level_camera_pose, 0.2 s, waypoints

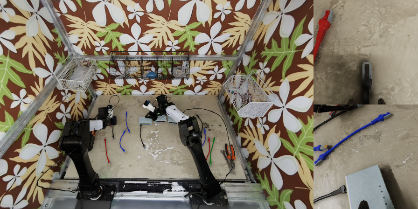R -92 820 584, -80 60 6, 27 27 93, 0. L -358 860 590, 1 76 65, 100 0 -2, 24. Camera 886, -1 76 65, 100 2 0
R477705396420560506527527593000 L411715397501576565600500498024

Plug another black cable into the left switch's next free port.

R477705396420560506526527593000 L411717398501577564600500498025
